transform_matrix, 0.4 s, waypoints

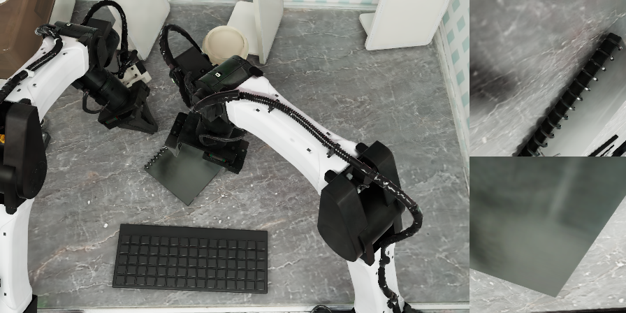R 302 3 93, -12 19 -98, -33 -94 -14, 92. L 388 108 50, -25 -60 -76, 6 -79 61, 1. Camera -1 -1 851, 38 -7 -92, -1 -100 7
right matrix: 0.938 -0.326 -0.121 0.302 -0.301 -0.935 0.186 0.003 -0.174 -0.138 -0.975 0.093; gripper: 0.092
left matrix: 0.965 0.063 -0.253 0.388 -0.107 -0.790 -0.603 0.108 -0.238 0.609 -0.756 0.050; gripper: 0.001

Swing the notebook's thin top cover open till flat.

right matrix: 0.928 -0.345 -0.141 0.297 -0.319 -0.931 0.178 0.015 -0.193 -0.120 -0.974 0.091
left matrix: 0.959 -0.156 -0.238 0.397 -0.285 -0.566 -0.774 0.099 -0.014 0.810 -0.587 0.043; gripper: 0.000
